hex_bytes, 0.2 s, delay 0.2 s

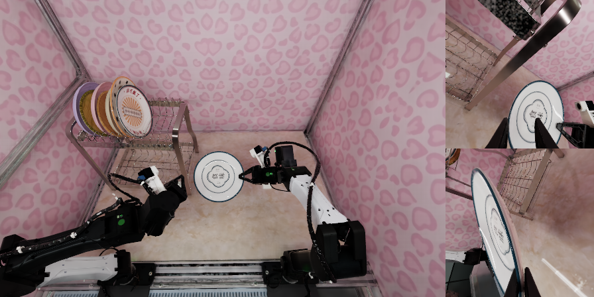R 72 677 422, -86 45 23, 51 78 37, 5. L -155 585 350, 16 32 93, 76 -64 9, 30. Camera 890, -1 77 64, 100 1 0

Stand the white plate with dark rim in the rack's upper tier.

86A8427E67EF814809FFF6B17F18477667B76D8AD6
